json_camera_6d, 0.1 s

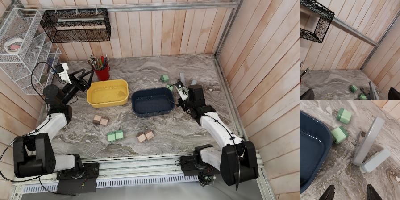R 187 -21 969, -12 -32 94, 81 -57 -9, 42. L -298 -133 846, 55 -78 30, 67 20 -72, 93. Camera 948, -1 -52 -85
{"right": {"position": [0.187, -0.021, 0.969], "rotation": [-0.567, -0.755, -0.330, 0.815, -0.572, -0.092], "gripper": 0.042}, "left": {"position": [-0.298, -0.133, 0.846], "rotation": [-0.495, -0.599, -0.630, 0.670, 0.200, -0.715], "gripper": 0.093}}

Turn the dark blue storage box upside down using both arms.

{"right": {"position": [0.170, -0.011, 0.963], "rotation": [-0.674, -0.697, -0.245, 0.728, -0.683, -0.060], "gripper": 0.042}, "left": {"position": [-0.269, -0.149, 0.813], "rotation": [-0.518, -0.622, -0.588, 0.535, 0.301, -0.789], "gripper": 0.093}}
